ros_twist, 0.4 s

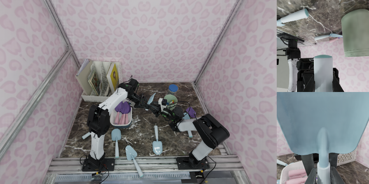R 320 -28 236, 43 88 20, 90 -45 2, 19. L 324 -21 196, -21 -78 -59, 95 -29 4, 23. Camera -119 60 894, 64 -2 -77, -2 -100 1

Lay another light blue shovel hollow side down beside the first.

right_twist: {linear: {x: 0.000, y: 0.000, z: -0.001}, angular: {x: 0.00, y: 0.00, z: 0.00}}
right_gripper: {position: 0.044}
left_twist: {linear: {x: -0.003, y: -0.005, z: 0.000}, angular: {x: -0.01, y: 0.01, z: -0.01}}
left_gripper: {position: 0.000}
